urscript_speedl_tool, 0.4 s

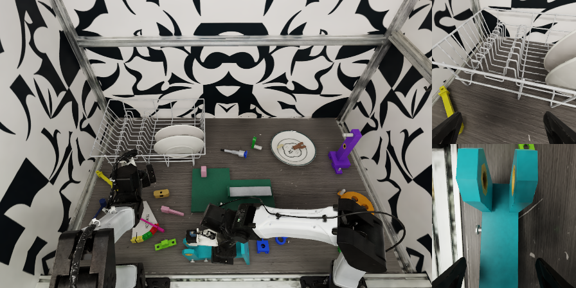R 10 822 237, -30 95 0, -1 0 100, 78. L -291 764 496, -25 41 88, 96 -1 28, 90. Camera 887, 1 78 63, 100 -1 0

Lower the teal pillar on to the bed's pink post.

speedl(in_tool([-0.014, -0.005, 0.042, 0.03, -0.06, 0.00]), a=5) # right
rq_move(38) # right
speedl(in_tool([0.000, 0.000, 0.000, 0.00, 0.00, 0.00]), a=5) # left
rq_move(0) # left
